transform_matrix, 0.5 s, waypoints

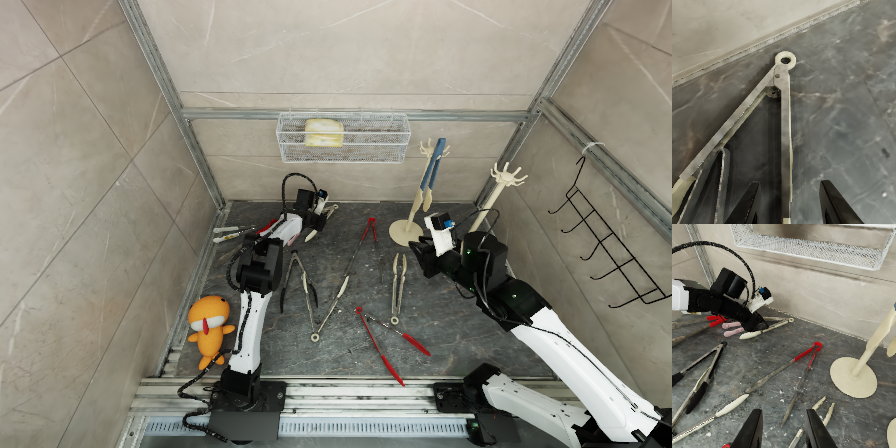R 293 -137 328, 81 46 -36, 50 -87 0, 29. L 601 133 56, 60 -32 -74, -48 -88 -1, 39. Camera -114 72 885, 64 0 -77, 1 -100 1
right matrix: 0.314 0.497 0.809 0.293 0.180 -0.868 0.463 -0.137 0.932 0.000 -0.362 0.328; gripper: 0.029
left matrix: 0.645 -0.478 0.597 0.601 -0.355 -0.878 -0.320 0.133 0.677 -0.005 -0.736 0.056; gripper: 0.039

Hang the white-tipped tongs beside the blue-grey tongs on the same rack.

right matrix: 0.311 0.497 0.810 0.293 0.178 -0.868 0.464 -0.137 0.933 0.000 -0.359 0.329
left matrix: 0.651 -0.472 0.595 0.626 -0.355 -0.882 -0.310 0.119 0.671 -0.010 -0.742 0.006
